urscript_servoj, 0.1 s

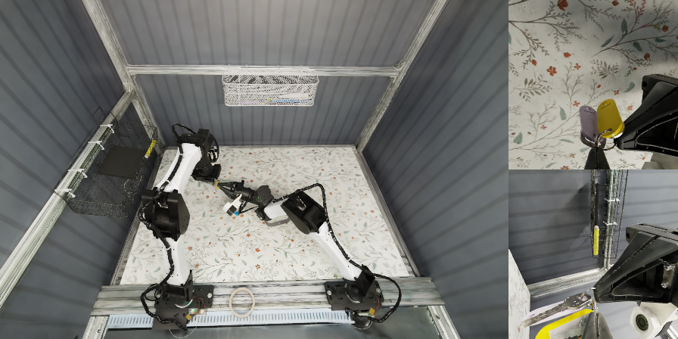R joints 44 153 92 85 -34 -74, 385 192 145, 17 92 34, -3 -34 94, 1. L joints -9 115 112 -84 7 2, 387 223 168, 5 -12 -99, -20 -97 11, 2. Camera -119 67 876, 63 -2 -78, -3 -100 1
servoj([0.7649, 2.6620, 1.6014, 1.4788, -0.5870, -1.2954]) # right
rq_move(252) # right
servoj([-0.1622, 1.9986, 1.9626, -1.4583, 0.1138, 0.0294]) # left
rq_move(251) # left

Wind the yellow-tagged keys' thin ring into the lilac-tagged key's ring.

servoj([0.7455, 2.6267, 1.5821, 1.4624, -0.5902, -1.2769]) # right
rq_move(255) # right
servoj([-0.1644, 1.9936, 1.9555, -1.4767, 0.1043, 0.0309]) # left
rq_move(255) # left
